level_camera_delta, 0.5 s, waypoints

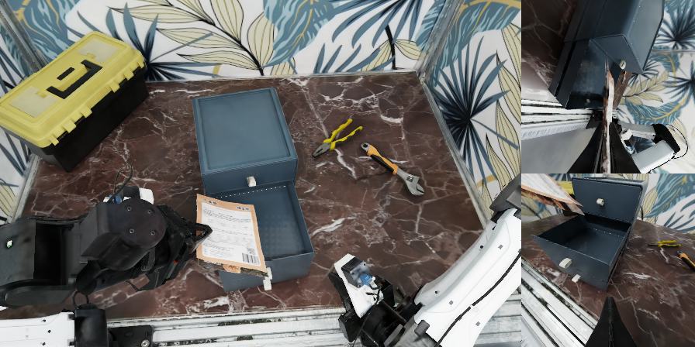R 134 640 194, -50 43 75, 82 -6 57, 0. L -91 517 229, 57 65 51, 47 -76 45, 6. Camera 777, 0 83 55, 100 0 0

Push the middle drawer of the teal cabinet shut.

R456499493496494522500 L500500500500500500494
